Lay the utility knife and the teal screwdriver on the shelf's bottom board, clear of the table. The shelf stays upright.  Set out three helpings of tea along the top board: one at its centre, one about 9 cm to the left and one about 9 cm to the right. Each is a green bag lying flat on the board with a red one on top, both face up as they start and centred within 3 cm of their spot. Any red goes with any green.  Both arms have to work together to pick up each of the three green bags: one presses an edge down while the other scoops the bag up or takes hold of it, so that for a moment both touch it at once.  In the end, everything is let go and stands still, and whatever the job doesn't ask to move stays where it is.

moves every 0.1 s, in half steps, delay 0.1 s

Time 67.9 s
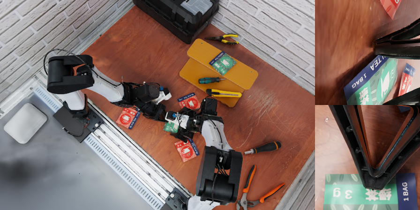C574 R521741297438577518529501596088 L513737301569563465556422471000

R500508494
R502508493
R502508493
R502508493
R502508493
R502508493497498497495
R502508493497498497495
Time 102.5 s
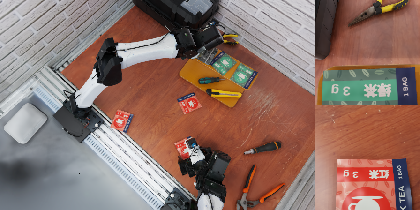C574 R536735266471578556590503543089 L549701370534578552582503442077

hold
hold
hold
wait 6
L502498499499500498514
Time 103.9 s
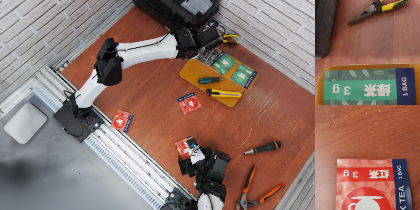C574 R536735266471577556590503543089 L549702370534578552582503442088

hold
R496504511
R491510523500498497500
R491520526 L503484500
R495526525 L504470502
R502528517 L501454502
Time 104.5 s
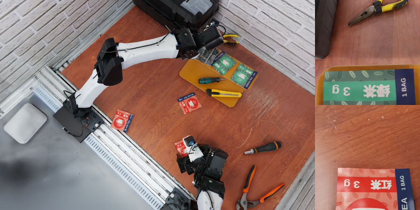C574 R534736269470578556589502545089 L550701370534578552582503442088

R503530510 L494446500
R503530503 L478452487
R502532499 L464462476495498507500
R502522499 L440496462494496511500
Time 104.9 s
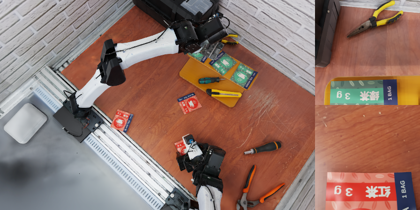C574 R535740270471578556590502544089 L551692370537576553582500443088

R500514497 L426504448492494507500
R499512496 L420502437494494502500
R498512491 L450474454499494490500
R497512490 L460468460503492485500
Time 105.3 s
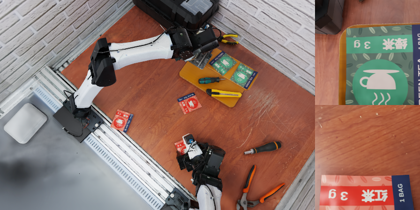C574 R535741271471577558590500544089 L539700363526583548582507443088

R497514490 L456480461503492485500
R497512490 L438498453501490492500
R498512489 L453490461502492490500
R498512489 L455486463502492487500
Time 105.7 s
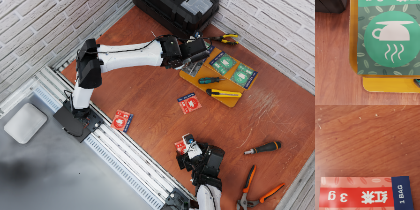C574 R535741272472576558590500543089 L531702355525584548583506445088

R498512489 L450492461502490487500
R498510489494498500500 L435500453501490492500
R498510489494498500500 L452492462501492492500
R498510489494498500500 L452494462499490490500
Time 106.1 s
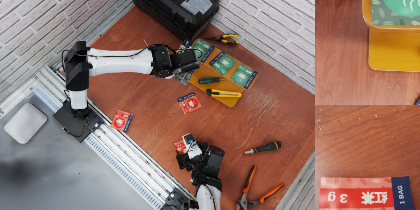C574 R535741272472576559590500543089 L522705348524585548585505447088

R498510489494498500500 L446500462501490492500
R499510490 L430510452500490494500
R499508490 L446502462500492494500
R499508490 L447502463499490493500
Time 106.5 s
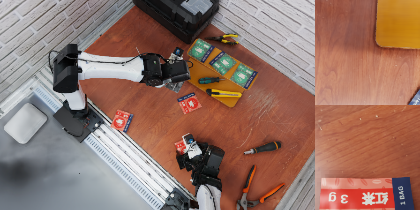C574 R535741272471576559590501544089 L514709341523585547586505449088

R499508490 L443506462499488493500
R499508490 L427516452499488496500
R499508490 L442508463499490496500
R499508490 L442508466500490494500
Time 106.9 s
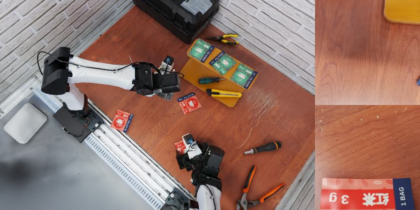C574 R535741272471576559590500544089 L506712334522586546587504451088

R499508490 L436512465500490497500
R499508490 L423520453499490498500
R499508490 L439512466499490498500
R499508490 L434514467500488500500
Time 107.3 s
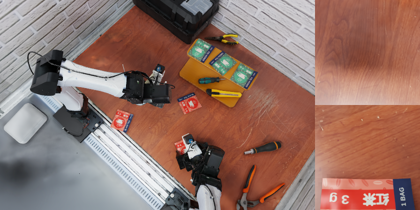C574 R535741272471576559590500545089 L498716327521587544588502453088

R499508490 L429518466500488500500
R499508490 L417526455498490501500
R499508490 L430518468500490503500
R499508490 L431516472500488503500
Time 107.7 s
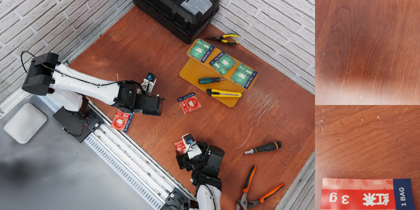C574 R535741272471576559590500545089 L490720319521588543589501455088

R499508490 L427520468500486503500
R499508490 L412528459500488503500
R499508490 L426520472500488503500
R499508490 L427520476500486503500
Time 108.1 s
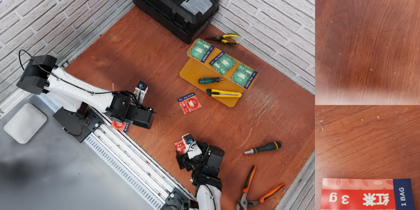C574 R535741272471576559590500545089 L483723313519589542590501457088

R499508490 L425522475500486503500
R499508490 L419526470500488506500
R499508490 L423522474500488506500
R499508490 L442512491500488506500
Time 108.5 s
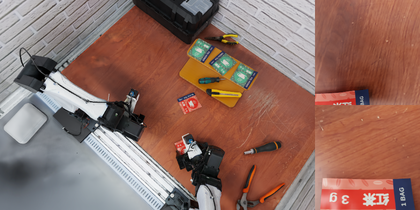C574 R535741272471576559590500545089 L475727306519589542591500459088

R501508492 L448510495500488506500
R501508492 L449510496500490506500
R501508492 L445512494501492507500
R501506492 L448512498501494510500
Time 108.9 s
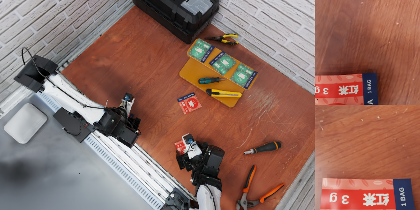C574 R535741272471576559589500545089 L471729302518589541593499462088

R501506492 L452508502502494509500
R501506492 L454508505502494509500
R499506490 L453510506503494510500
R499506490 L454510508503496510500
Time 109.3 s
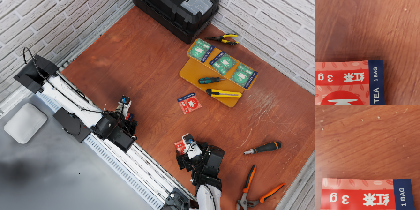C574 R534741272471575559589500545089 L468731299518590540593498464088

R499508490 L457508508503496510500
R499508490494502502500 L459506511503496510500
R499508490494502502500 L463504516503496510500
R499508490 L466504519505498512500
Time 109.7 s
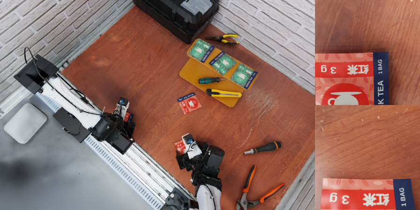C574 R534741272471575559589500545089 L466731298517590539594497465088

R498508491 L466502519506498510500
R498506491 L467502517506500510500
R498506491 L469502519506500510500
R498506491 L472500516505500509500
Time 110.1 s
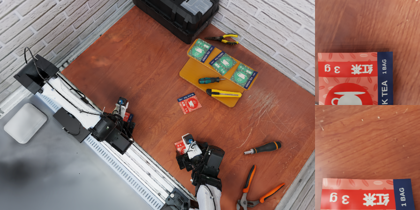C574 R534741272471575559589500545089 L465732298517590539594498466088

R498506491 L482498510502500506500
R498506491 L491498505
R498506491
R498508491
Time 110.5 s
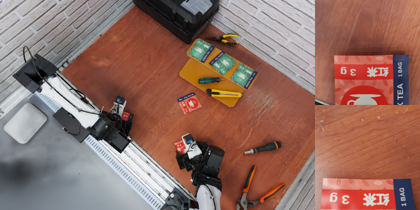C574 R534741272471575559589500545089 L462732300513590541594502466088

R498508491
R498506491
R499506493
R498506491496500501495
R498506491496500501495
R499504493496500501492
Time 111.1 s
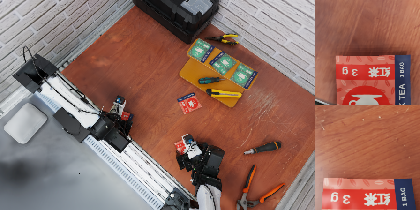C574 R534741272470576558589501545086 L462732300513590541594503466088

R502506493496502498492
R503506495496502498492
R505506496496504498492
R506506495496504498495
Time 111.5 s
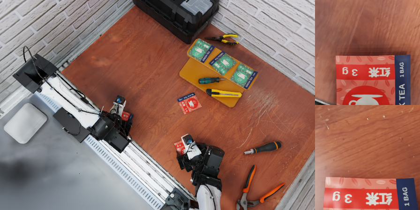C574 R534741271469576558589501546078 L462732300513590541594503466088

R506504498496504498492
R506504498496504498495
R505506496496504498495
R506496498496504498506
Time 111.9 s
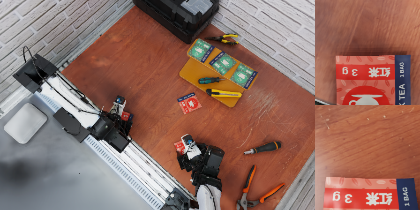C574 R534741271469575558589501546077 L462732300513590541594503466088

R507488499496506498500
R507466499496506498500
R505440503
R505424509
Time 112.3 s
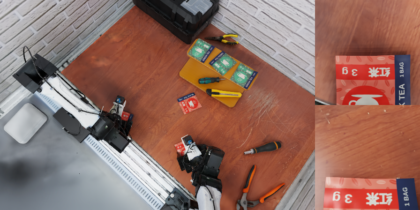C574 R534741269471578555589501545077 L462732300513590541594503466088

R503410521508502503500
R502418536517500504500
R502428546521500503500
R502442548524500503500
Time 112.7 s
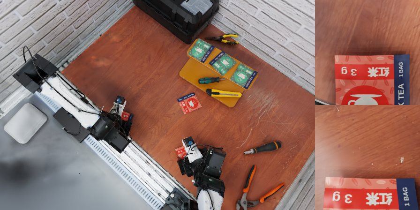C574 R534737264472584547590506544077 L462732300513590541594502466088

R504442554527500501500
R508438562531500500500
R508436564533500501500
R507442560531500500500
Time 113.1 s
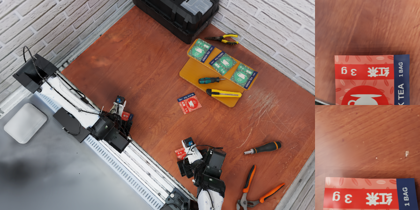C574 R534736264472584546590507543077 L462732300513590541594502466088

R502456548525500502500
R500474531517500501500
R499484520511500501500
R500490513507500499500
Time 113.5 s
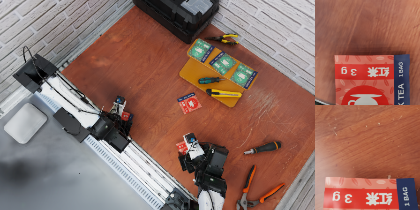C574 R535731269472579554590503543077 L462732300513590541594502466088

R501494507
hold
hold
hold
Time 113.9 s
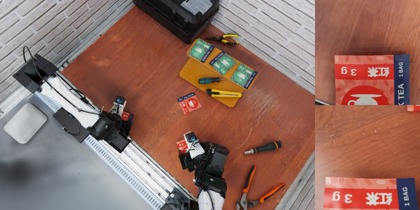C574 R535730271472578556590501543077 L462732300513590541594502466088

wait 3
R517486520500508500500
R534472539500518500500
R533474538498518501500
R542476540497524500500
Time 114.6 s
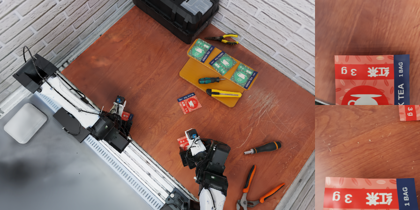C574 R536726275473577558591501541077 L462732300513590541594502466088

R548478540494528500500
R559472550494532500500
R550480536494526500500
R551482535494528500500
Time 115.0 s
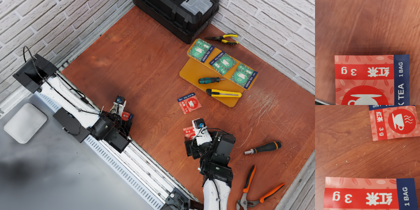C574 R541721282477576561594501534077 L462732300513590541594502466088

R553482537492530499500
R560474548492536499500
R550482534494528500500
R551484532494530500500
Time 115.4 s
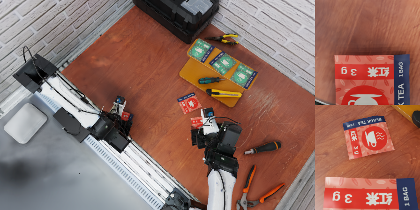C574 R548714291486576564598501521077 L462732300513590541594502466088

R554488532492532499500
R563478549492536499500
R551484535494530500500
R551484532493530501500
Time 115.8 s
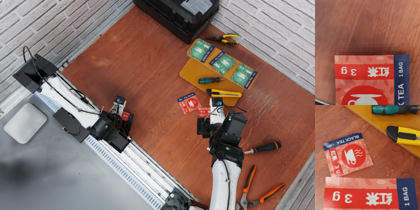C574 R554708299493576565600501509077 L462732300513590541594502466088

R554486532490532501500
R563478546490536501500
R553488531492528499500
R552490527492530499500
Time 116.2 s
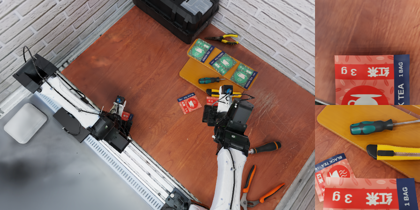C574 R560702307501576566600501497077 L462732300513590541594502466088

R556492528490532501500
R566482543490536501500
R553490531492530499500
R555496530492530499500
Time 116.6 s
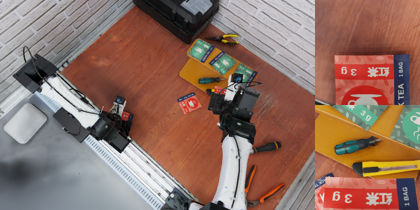C574 R566698314507576565599502486077 L462732300513590541594502466088

R559502531490532501500
R569498546490536501500
R573502554492538499500
R574510552492540499500
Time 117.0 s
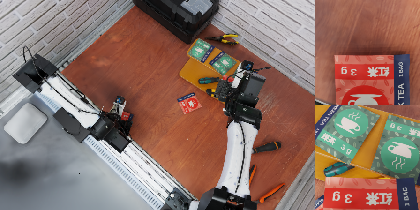C574 R573692324515576564596503473077 L462732300513590541594502466088

R574518550490540501500
R573528548490540501500
R568534542489538499500
R561538532489534499500
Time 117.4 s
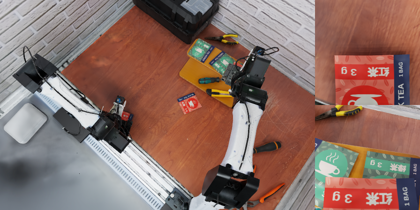C574 R581691335525576561591503459077 L462732300513590541594502466088

R553536518489528499500
R543544508489522499500
R535548501490518498500
R533550498490516498500
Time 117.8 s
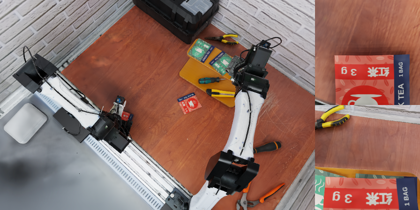C574 R586693340530576557587504451077 L462732300513590541594502466088

R531548500492514497500
R528546499495512497500
R526542499495510497500
R524544498495508497500
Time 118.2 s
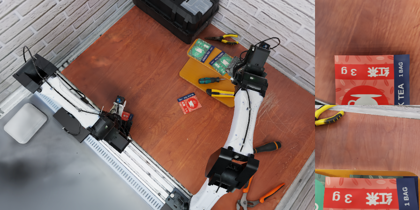C574 R587696341531577555585503448077 L462732300513590541594502466088

R522552495495508497500
R523554493492508497500
R522548492492508497500
R522534495495508497500
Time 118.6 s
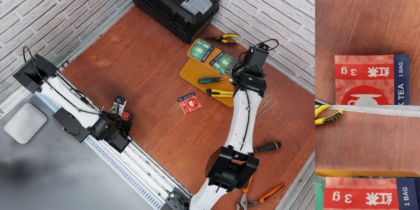C574 R587698341531578555585503447077 L462732300513590541594502466088

R523532493495508497500
R522534492493508495500
R522536492492508497500
R519534492493506498500
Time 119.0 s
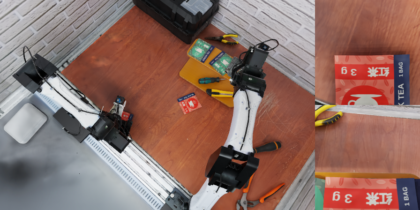C574 R588699341532577555584503447077 L462732300513590541594502466088

R516526494494504500500
R509514495
hold
R498496501
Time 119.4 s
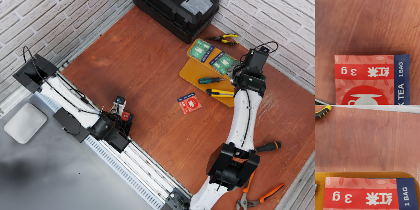C574 R590703340534579552583501444077 L462732300513590541594502466088

R497496503
R497496503
R497496503
R498496501
R498496501
R498496501
R498496501
hold
R500496500502500499514
R498496501502500499513
R500496500502500499509
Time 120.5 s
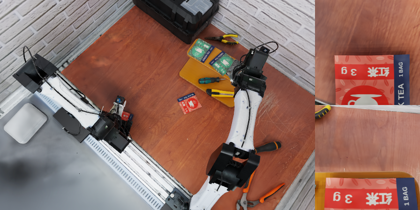C574 R590703340534579552583501444084 L462732300513590541594502466088

hold
hold
hold
L502512506
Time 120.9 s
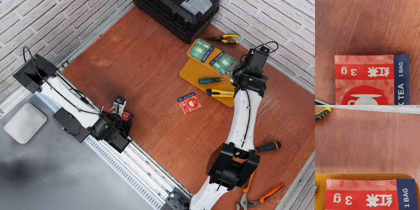C574 R591703340534578552583501444088 L462732300513590541594502466088

L505524512
R502486499 L505534509
R501472502 L510536505
R501456502 L511534498
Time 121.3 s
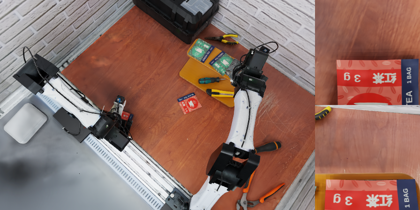C574 R590703340534578552583501444088 L461735302512590541594503465088

R501442502 L511532498
R496444495 L511520498
R488452486493502504500 L509512498
R467482465490508506500 L504510499
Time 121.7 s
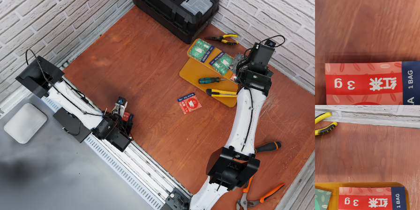C574 R591692341535576555583502444088 L462739301513590541594502465088

R447508448487512509500 L503508500
R439528444485512510500 L503506500
R431514441489514509500 L501504502
R434494441497518505500
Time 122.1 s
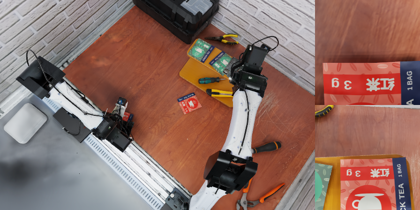C574 R584695335534581548581500441088 L462739301514590541594502465088

R439488439501518504500
R439490442501520504500
R446492449501518504500
R454496455500518503500
